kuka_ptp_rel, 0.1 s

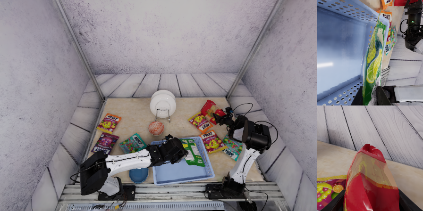R joints -23 123 53 60 -48 -10, 498 -388 94, 90 41 -12, 42 -91 5, 65. L joints -66 84 53 -9 2 -88, 166 -82 150, 28 -71 -64, 22 -60 77, 14. Camera -125 68 900, 66 0 -75, -1 -100 -1

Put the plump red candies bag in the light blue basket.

R: GRIP(24.1)
L: PTP_REL {A1 0.11, A2 1.96, A3 -2.20, A4 4.30, A5 0.97, A6 1.11}
L: GRIP(0.0)
